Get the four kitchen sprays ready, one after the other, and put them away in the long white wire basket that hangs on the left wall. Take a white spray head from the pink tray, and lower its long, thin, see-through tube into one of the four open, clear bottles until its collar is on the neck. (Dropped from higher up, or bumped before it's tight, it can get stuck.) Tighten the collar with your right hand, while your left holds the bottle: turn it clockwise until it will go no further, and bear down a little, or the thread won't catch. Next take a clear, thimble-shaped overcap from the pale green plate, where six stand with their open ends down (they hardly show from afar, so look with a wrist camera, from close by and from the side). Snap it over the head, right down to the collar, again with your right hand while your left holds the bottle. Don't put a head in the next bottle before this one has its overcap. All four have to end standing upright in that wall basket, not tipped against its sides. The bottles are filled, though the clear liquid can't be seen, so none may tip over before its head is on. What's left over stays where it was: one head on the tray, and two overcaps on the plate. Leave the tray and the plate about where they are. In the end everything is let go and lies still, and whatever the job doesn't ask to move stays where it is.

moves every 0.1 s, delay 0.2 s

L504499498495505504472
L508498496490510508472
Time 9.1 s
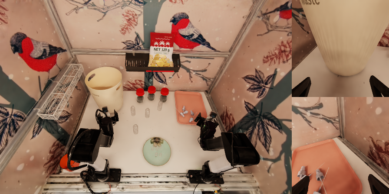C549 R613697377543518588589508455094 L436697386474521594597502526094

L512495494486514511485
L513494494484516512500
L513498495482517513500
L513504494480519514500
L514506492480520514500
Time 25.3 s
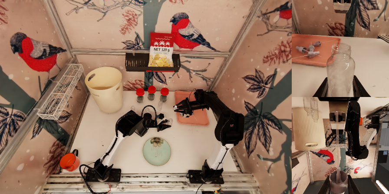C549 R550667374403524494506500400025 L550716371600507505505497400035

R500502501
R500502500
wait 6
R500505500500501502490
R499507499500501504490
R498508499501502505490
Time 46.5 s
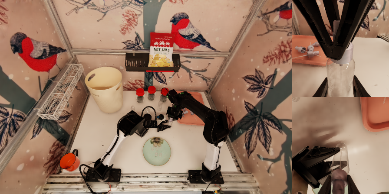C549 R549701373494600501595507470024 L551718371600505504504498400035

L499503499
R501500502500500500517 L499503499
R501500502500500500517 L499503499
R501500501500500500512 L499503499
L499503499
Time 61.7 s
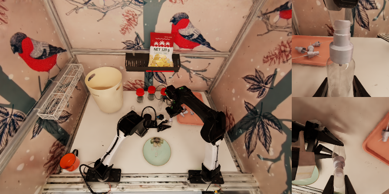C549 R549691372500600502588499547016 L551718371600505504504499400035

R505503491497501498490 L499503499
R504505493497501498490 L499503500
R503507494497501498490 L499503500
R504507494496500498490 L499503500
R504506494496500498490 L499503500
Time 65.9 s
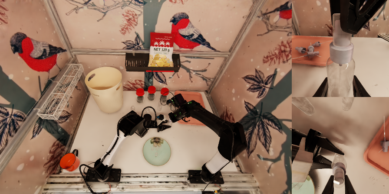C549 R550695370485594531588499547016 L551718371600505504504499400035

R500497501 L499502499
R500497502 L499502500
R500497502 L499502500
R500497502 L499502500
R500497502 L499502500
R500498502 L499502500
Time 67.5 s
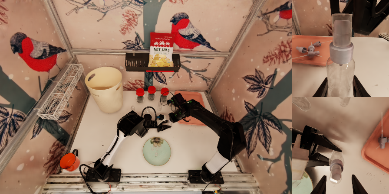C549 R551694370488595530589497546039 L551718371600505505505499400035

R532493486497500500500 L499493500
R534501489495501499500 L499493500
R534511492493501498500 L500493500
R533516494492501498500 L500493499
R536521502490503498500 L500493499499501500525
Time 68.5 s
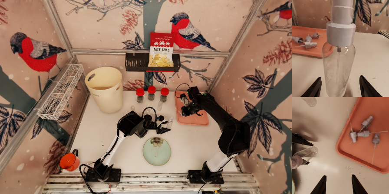C549 R573690378493596528593497536039 L550723369599512505506493400059

R530524516488507498500 L504476503506501494500
R530527515488507498500 L504477503506501494500
R530528513487507498500 L503480502506500495500
R531529512487508499500 L502486502505500497500
R531529513487508499500 L500494500503500498500
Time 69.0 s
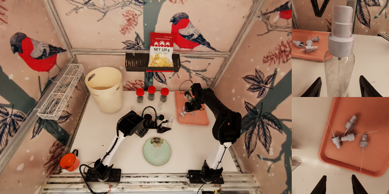C549 R586698390498598519597498525039 L550719370600509505505495400059

R529529511487507499500
R527529508487507499500 L500501500500500504500
R523527504487506499500 L501501499499500507500
R520525500488506500500 L501500500499500510500
R517522497488505500500 L501501500499499510500
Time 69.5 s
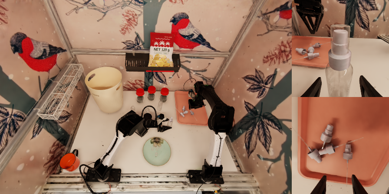C549 R597706401501599511599498515039 L551715371600506505505498400059

R514519495489504500500 L500507499498499510500
R510517493490504500500 L499514499497499510500
R505514489491503501500 L500514498496499513500
R502512487491502501500 L501509499497499516500
R502511487492502501500 L502503499498498516500
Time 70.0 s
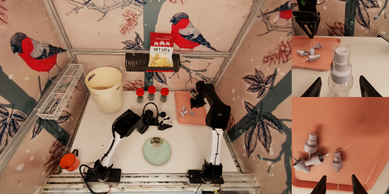C549 R603710406502600506599497511039 L551712371599513504504499400059

R502511489493502501500 L503501500499498517500
R501512488493502501500 L502506499498498518500
R501512488493502501500 L500512498497498520500
R501511489494501500500 L498515498497499516500
R501509492495501500500 L497517497497499512500
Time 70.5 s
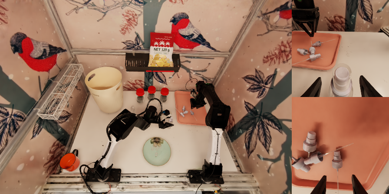C549 R603711405502600504599498510039 L553707371596527505505500400059

R500506494497501500500 L496517498497499509500
R500504496 L496515498498499507500
R500502497 L498511498499499505500
L499508499499499504500
L500506499
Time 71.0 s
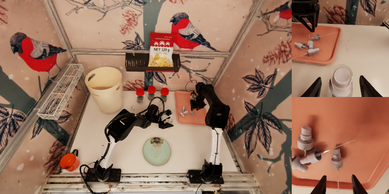C549 R603713403501600499600499509039 L552710371593536504505498400059

L500503499
R500498501
R500498501
R500498502
R500498502
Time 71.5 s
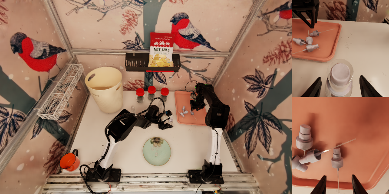C549 R603714402501600499600499509039 L552712370592539504506497400059

R500498502
R500498502
R500498502
R500498502
R500498502
R500498502
R500498501
R500498501
R500498501
R500498501
R500499501
R500499501
hold
L500499500500500499460
L500499500500500499460
L500500500500500499473
L500501500500501500480
L500501500500501500479
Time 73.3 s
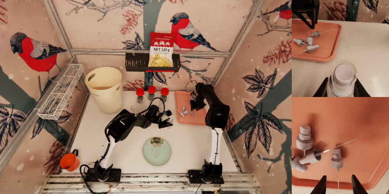C549 R603714402501600499600499509039 L552711371592539505506498400035

L500500500500500500479
L499487500
L499474499
L495461500
L493451500
L490451500
L488456498
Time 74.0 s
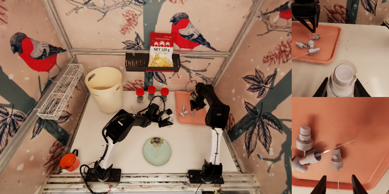C549 R603714403501600499600499509039 L552707370592539505506498400035

L484462499497500503490
L482464501497500503490
L484476501497500503490
L481476500497497504490
L477475500497494505490
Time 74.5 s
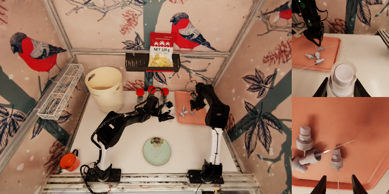C549 R603714403501600499600499509039 L549684370593537506506500400035

L476474501497493505490
L470471505498487505490
L465473507497482506490
L468484507496482507490
L464489508495479508490
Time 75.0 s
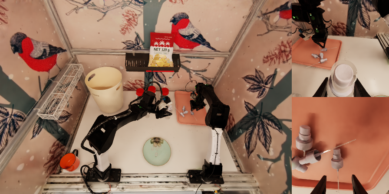C549 R603714402501600499600499509039 L542671369592538511512500401035

L460496508493476509490
L464504509492479509490
L461500509493477508490
L459497509493475508490
L463501508493478508490
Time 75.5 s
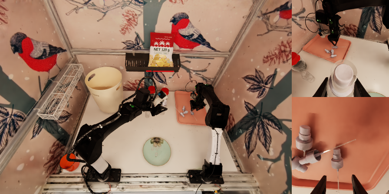C549 R603714402501600499600499509039 L532660369586541530533500405035

L460497508494477507490
L457496510494475507490
L463498510495478507490
L460492510496476506490
L458486510497474505490
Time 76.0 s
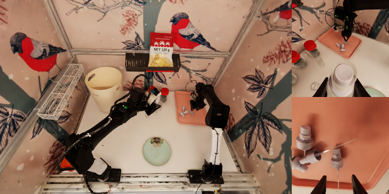C549 R603714403501600499600499509039 L520654369575547547554499416035

L464488509498478504490
L460485509498476504490
L456485509498474504490
L462491509498477504490
L458489508499475504490
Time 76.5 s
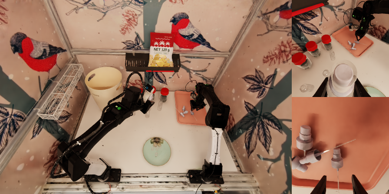C549 R603714403501600499600499509039 L511648370562550560570500428035

L454488508499473504490
L462491507499478504490
L458488506499476504490
L454488506499473504490
L461492506499477504490
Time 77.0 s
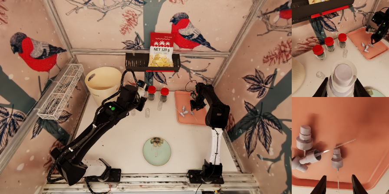C549 R603714403501600499600499509039 L499642371545551574585501448035

L456491506500475504490
L452491505501473504490
L445488505502469504490
L441486505503467503490
L439486504503466503490
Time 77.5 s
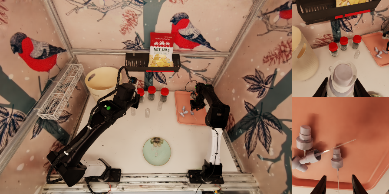C549 R603714403501600499600499509039 L489636372526551582595503468035

L439487504504465504490
L439489502504465504490
L440491502504465504490
L439492501504466505490
L440492501505466505490
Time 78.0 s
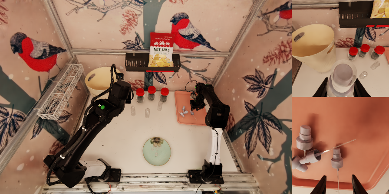C549 R603714403501600499600499509040 L470629374493546589600504506035

R499508501497499500505 L441494501505466506490
R498516501495499500505 L443494501506466506490
R499520501495499500500 L443495501506467506490
R499529499494500500500 L444495500506467506490
R499530496494500500500 L459497500504475506490
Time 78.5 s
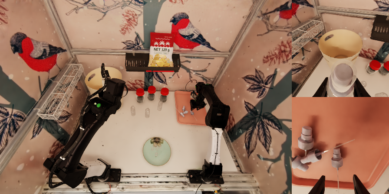C549 R603712403502600500600498509044 L451625375462538584591503541035

R499531497495500500500 L464498501505477506490
R499530498495500500500 L467498502505479505490
R499529499496500500500 L465499502505478505490
R499526500496500500500 L474503502502482505490
R499527498496500501500 L478506502500485506490
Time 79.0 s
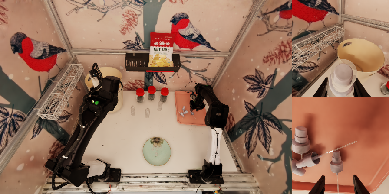C549 R603716403502600498600498509044 L437621375441530574578499563035

R499527498496500501500 L480507502500486506490
R498527497496500501500 L478507502500485506490
R498525498496499500500 L480506501499486505490
R498523499496499500500 L482506501499487505490
R499522499496500500500 L483507502498488505490
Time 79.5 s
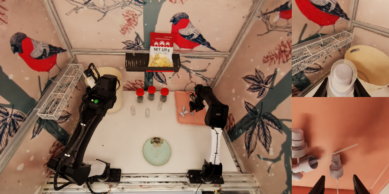C549 R603719403502600498600498509044 L430620375431526568570497572035

R499523498496500500500 L483506501499488505490
R499524498496500501500 L484507501498488505490
R499524497496500501500 L487509502497490505490
R498523497495500501500 L490510502496492505490
R498522497495499500500 L492510502496493504490
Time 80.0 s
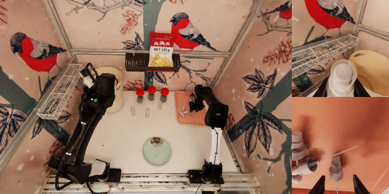C549 R603720403502600499600498509044 L426619375426523563564495577035

R498521497496499500500 L492510501495493504490
R499520497496500500500 L492510501495493504490
R499518498496500500500 L492510501495493504490
R499512498497500500500 L494509501495495504490
R499505499 L496507499496497503490
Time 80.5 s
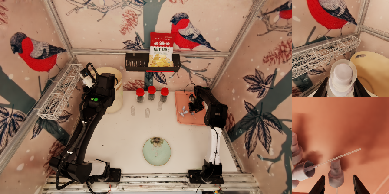C549 R603723403502600497600498509044 L425619376424522561562495578035

R500497501 L497504498497498502490
R500495502 L498502498
R500495502
R500495502
R500495502
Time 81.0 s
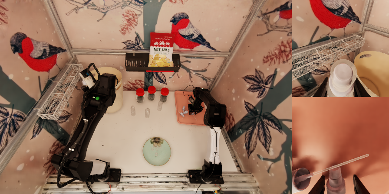C549 R603726402502600494600499509044 L424621376421522558559499581035

R500495502
R500495502
R500496502
R500496501
R500497500
R500497500
R500497500
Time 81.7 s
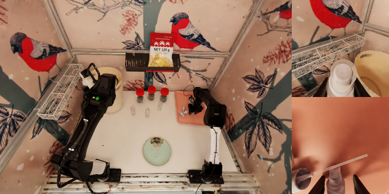C549 R603726402502600494600499509044 L424621375421522557559500581035

R500497500
R500497500
R500497500
R500497500
R500497500
R500497500 L489494507499501498490
R500498500 L477489514498502497490
L468483520498504496490
L478484517498506496490
L481483520499508497490
L480482522499509497490
L472481524499509497490
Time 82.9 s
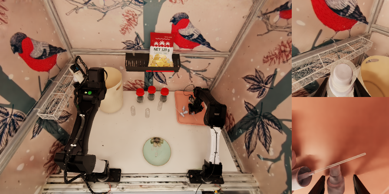C549 R603725402502600495600499509044 L413619379420526554556501583035

L480484520499509497490
L483486521499510498490
L482486523499510499490
L475484525500509499490
L473488529500508499490
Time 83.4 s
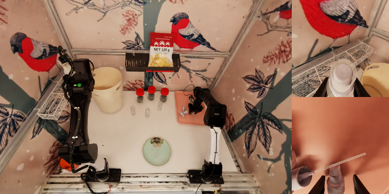C549 R603725402502600495600499509044 L400613386424530557560500580035

L474493532501508500490
L487497525501507500490
L486498525501506500490
L483493528503506501490
L478492528504505501490
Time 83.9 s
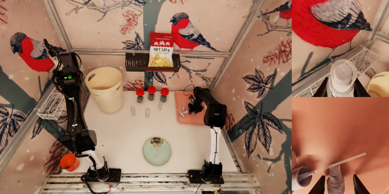C549 R603725402502600495600499509044 L387613395426534558562501578035

L477500527503504500490
L487510521501504498490
L495516516501504497490
L501519510501504497490
L501522508501503497490
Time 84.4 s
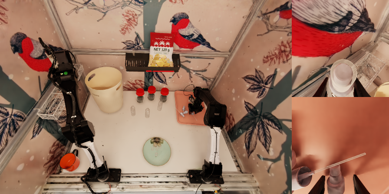C549 R603725402502600495600499509044 L378617403427536558563502578035

L502514503504503498490
L503498499509502500490
L504486497512502501490
L504483498511501501490
L503487500509501501490
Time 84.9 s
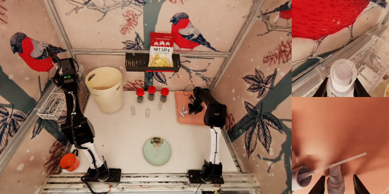C549 R603725402502600495600499509044 L377634405431545556565505576035

L503491500508501501490
L503493500508501500490
L503496501507501500490
L503499501506501500490
L503502502505501500490
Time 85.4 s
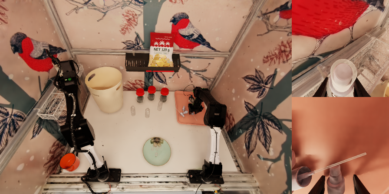C549 R603725402502600495600499509044 L378634405430542558565503576035

L503504502504501499490
L502504503503501499490
L502503503502501499490
L502504503
L502504503
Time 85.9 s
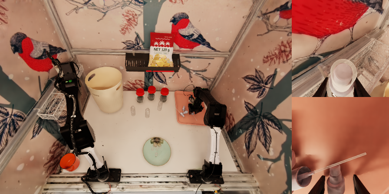C549 R603725402502600495600499509044 L378634404430540559565502576035

L502504503
L502504503
L502503503
L502503503
R500500500500500500466 L502503503
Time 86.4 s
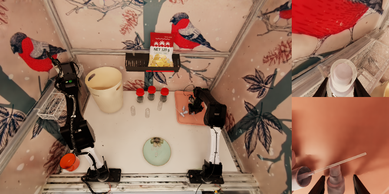C549 R603725402502600495600499509044 L378634404429539559565501576035

R500500500500500500466 L502503503
R500500500500500500481 L502503502
R500500500500500500486 L502503502
R500500500500500500486 L502503502
R500500500500500500486 L502503502
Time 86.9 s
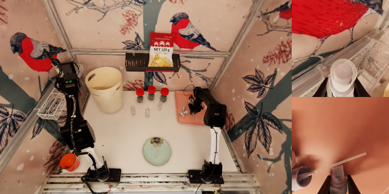C549 R603725402502600495600499509025 L378634405429539559565501576035

R500489500 L502503502501501498523
R500479500 L502503502500501498523
R499465498 L502502502500501499519
R499453498 L500496500
R499459496 L499495499
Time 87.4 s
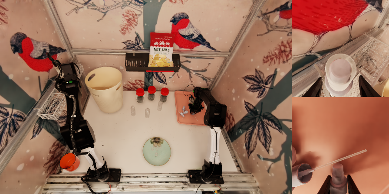C549 R603724402502600493600499509025 L378635405431540560565499576057

R496456493504500502490 L499495499
R494454491506500503490 L499495499
R494461492506500503490 L499495499
R488462492511501506490 L499495499
R482465492515502509490 L499495499
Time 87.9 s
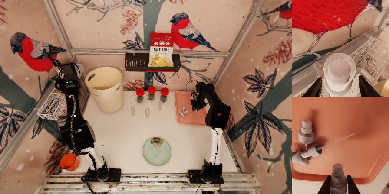C549 R603709400502600498600499509025 L378636405431541560566498575057

R477464493520503512490 L509491491
R476458503527503513490 L518487483
R476457510529503514490 L527485473
R477460513528502514490 L535482464
R480469515523501512490 L531483464
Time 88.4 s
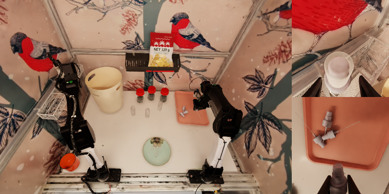C549 R598697392494599510600506507025 L379635405431540560565499576057

R481473514521500511490 L531490466501499500509
R481472512521499511490 L532501469500500499509
R481471510521499511490 L534509472498501498505
R481466510522498512490 L536513479499504498500
R480464511522497512490 L537516484500506499500
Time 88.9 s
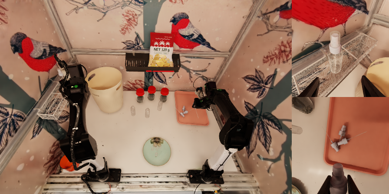C549 R592686390481591536598517508025 L394629394432539563568500573066

R480464510522497512490 L539521487500508499500
R485473511517498509490 L526512492502505499500
R485473510517497509490 L525509495504506499500
R484471510518496510490 L528509495505507499500
R482468507519495511490 L536516494504509499500
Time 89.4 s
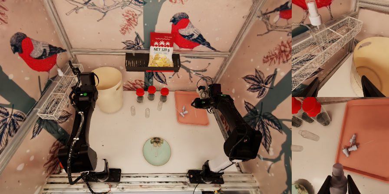C549 R586677388471580552596526513025 L409637390440542568576503565066

R485470508517496509490 L529509496504507499500
R485467509518495509490 L526508496504507499500
R484468508518495509490 L528511496504507498500
R482467505519494510490 L535517495504509498500
R485470506517495508490 L528511496504507498500
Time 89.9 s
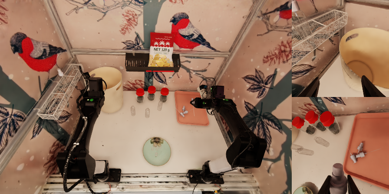C549 R583671387463570561593532519025 L420642390448542574583502556066

R484467507518494508490 L526511496504507498500
R483466507519493509490 L528511496505508498500
R481465504520492510490 L534517495504510498500
R484469504517493508490 L527511496504507498500
R483466504518492507490 L526511498504507498500
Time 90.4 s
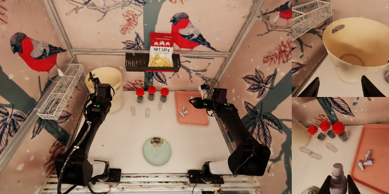C549 R578664385454556569588537528025 L434651389460543581590502544066

R482464504519491508490 L529513497504508498500
R480464501520490508490 L536519496503510498500
R484468502517492507490 L526513496503507498500
R484466501518492507490 L525511497504507497500
R483464500519491507490 L527512497504507497500
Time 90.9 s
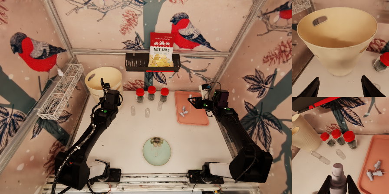C549 R573658384445542572583540540025 L448659388471544585595503531066

R481463498520490507490 L535519496503510497500
R484467499518491506490 L527514497503507498500
R484466499518490506490 L526515498503507497500
R484465497519490506490 L529518499503508497500
R482463495520489506490 L536526499501510498500
